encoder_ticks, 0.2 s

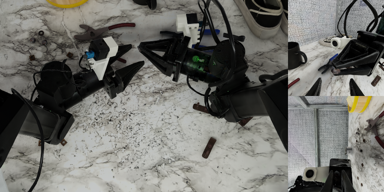R joints 27 120 49 72 -43 91, 378 19 137, 34 94 0, -1 0 -100, 12. L joints -23 112 32 76 32 0, 365 49 122, 57 -82 -5, -82 -57 4, 46. Camera -1 9 858, 35 2 -94, 1 -100 -1
2354,3408,2600,2870,1563,3089,12,1783,3318,2411,2913,2410,2043,46

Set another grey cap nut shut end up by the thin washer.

2354,3408,2601,2870,1566,3086,0,1777,3318,2428,2924,2416,2054,46
